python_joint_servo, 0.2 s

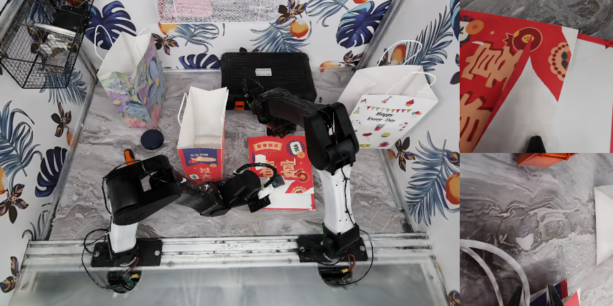R joints 26 125 93 -61 39 31, 407 -227 43, 23 -58 -78, -16 -81 56, 21. L joints -69 111 47 31 -2 9, 182 -135 26, 33 -75 -57, -94 -30 -15, 0. Camera -138 4 837, 50 -1 -87, -2 -100 0
right.servo_j([0.447, 2.188, 1.624, -1.060, 0.678, 0.549])
right.gripper.move(0.021)
left.servo_j([-1.197, 1.944, 0.815, 0.536, -0.031, 0.165])
left.gripper.move(0.000)

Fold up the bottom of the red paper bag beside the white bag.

right.servo_j([0.460, 2.178, 1.661, -1.092, 0.682, 0.575])
right.gripper.move(0.022)
left.servo_j([-1.204, 1.953, 0.807, 0.502, -0.057, 0.160])
